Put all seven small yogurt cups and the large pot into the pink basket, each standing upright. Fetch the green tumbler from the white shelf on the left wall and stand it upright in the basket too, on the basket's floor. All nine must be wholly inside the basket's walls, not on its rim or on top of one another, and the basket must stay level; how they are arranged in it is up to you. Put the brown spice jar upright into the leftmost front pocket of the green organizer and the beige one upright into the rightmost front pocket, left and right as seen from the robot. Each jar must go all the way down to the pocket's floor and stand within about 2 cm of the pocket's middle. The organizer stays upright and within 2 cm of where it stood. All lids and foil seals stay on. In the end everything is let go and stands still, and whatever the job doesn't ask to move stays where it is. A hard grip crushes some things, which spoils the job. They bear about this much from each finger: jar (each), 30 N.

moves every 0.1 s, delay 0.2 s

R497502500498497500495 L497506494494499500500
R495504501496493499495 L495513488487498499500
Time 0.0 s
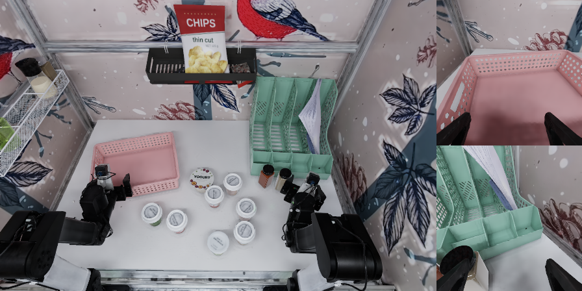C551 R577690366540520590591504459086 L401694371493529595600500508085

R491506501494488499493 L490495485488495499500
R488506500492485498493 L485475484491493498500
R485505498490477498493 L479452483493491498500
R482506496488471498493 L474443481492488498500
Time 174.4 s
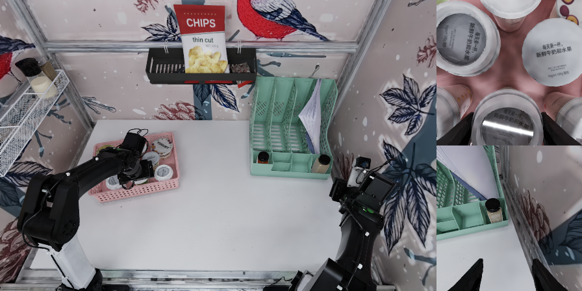C551 R602674355525558577596497472054 L420705377493594534596497527072

hold
hold
L499501499
L499501498
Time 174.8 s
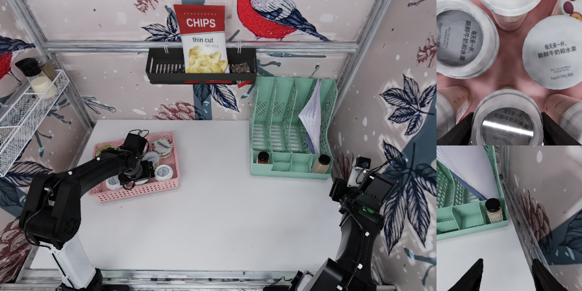C551 R602674355525558577596497472054 L420706377493594534596497527072

L500501498
L500501499
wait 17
L501501499500500500514
L501501499500500500507
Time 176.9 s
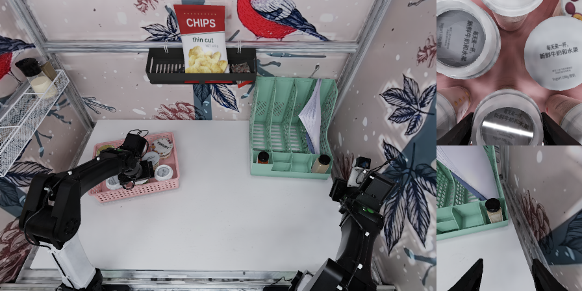C551 R602674355525558577596497472054 L419706377493594534596497528072

hold
L501497502
L501497502
L501497502
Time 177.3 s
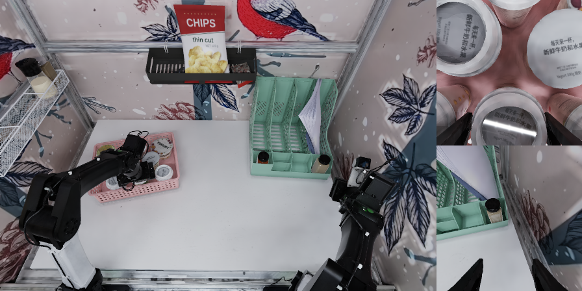C551 R602674355525558577596497472054 L419707376493594533596497528080

L501497502
L501497502
L501497502
L500493496498500501500
L498488489495500501500
L497470490496500502500
L496454492499500502500
L492435492509500503500
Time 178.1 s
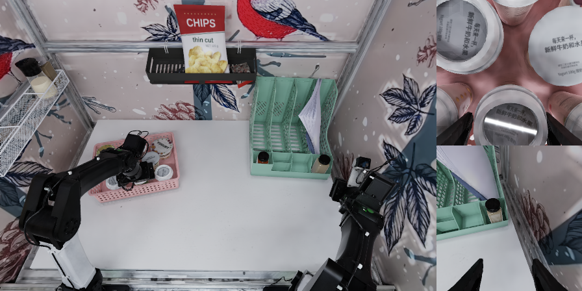C551 R602674355525558577596497472054 L419706375493595531596499528080

L487425488517500505500
L482430480520500506500
L479443475519500508500
L482464475513500508500
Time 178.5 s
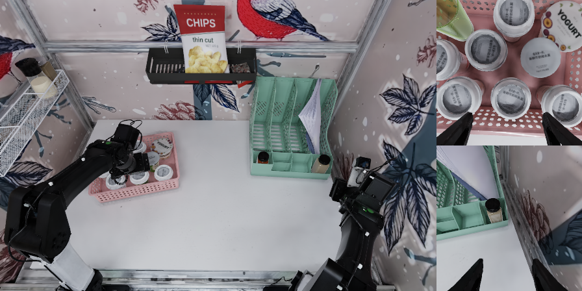C551 R602674355525558577596497472054 L418687374493591542596495528080

L485475481510499507500
L490484489507499505500
L493489492505500504500
L496493496504500503500
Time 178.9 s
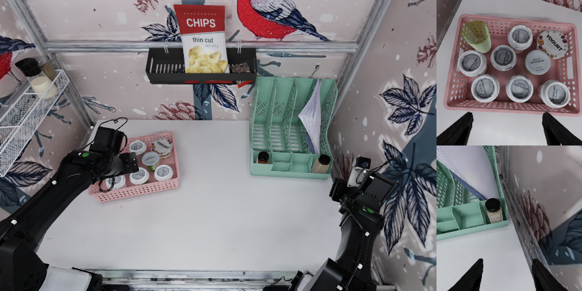C551 R602674355525558577596497472054 L413674367489583554596495527080

L497495498503500503500
L497496500503500502500
L497496500502500502500
L498496500502500502500
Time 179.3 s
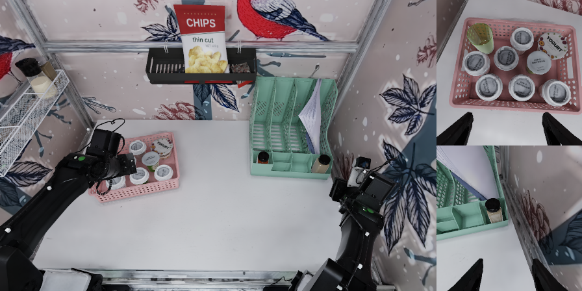C551 R602674355525558577596497472054 L412672365488582556596495527080

L498496500502500502500
L498496500
L498497500
hold
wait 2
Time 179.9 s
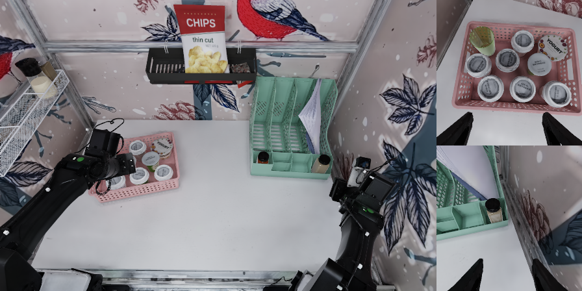C551 R602674355525558577596497472054 L411671365487581557596496527080

hold
hold
hold
hold
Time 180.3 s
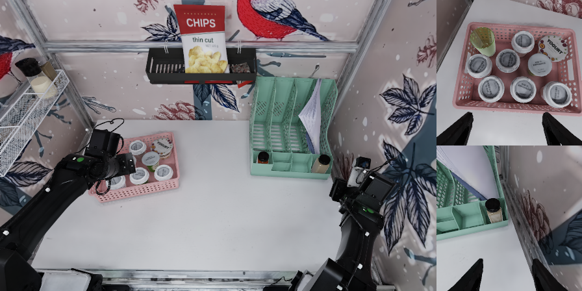C551 R602674355525558577596497472054 L411671365487581558596497527080

hold
hold
hold
hold
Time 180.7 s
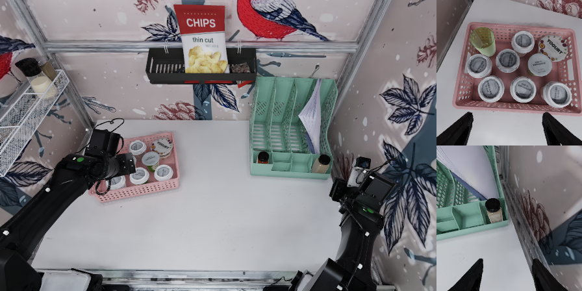C551 R602674355525558577596497472054 L411671365487581558596497527080

hold
hold
hold
hold
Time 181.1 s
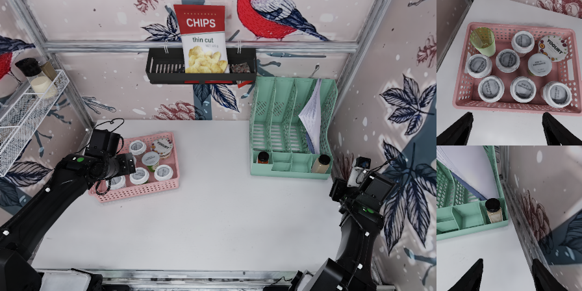C551 R602674355525558577596497472054 L411671365487581558596497527080

done
